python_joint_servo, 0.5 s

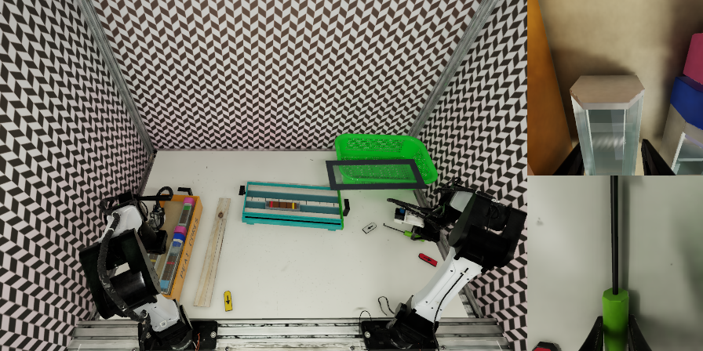R joints -33 113 73 -50 -10 -99, 308 -466 16, 7 15 -99, 91 -41 0, 17. L joints 28 89 54 -53 2 31, 235 422 60, 4 0 -100, -8 -100 0, 44. Camera -129 80 883, 63 -1 -77, -1 -100 1
right.servo_j([-0.577, 1.980, 1.268, -0.865, -0.178, -1.720])
right.gripper.move(0.017)
left.servo_j([0.482, 1.551, 0.947, -0.916, 0.036, 0.547])
left.gripper.move(0.044)

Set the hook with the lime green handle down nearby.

right.servo_j([-0.571, 1.808, 1.139, -0.909, -0.178, -1.715])
right.gripper.move(0.006)
left.gripper.move(0.045)
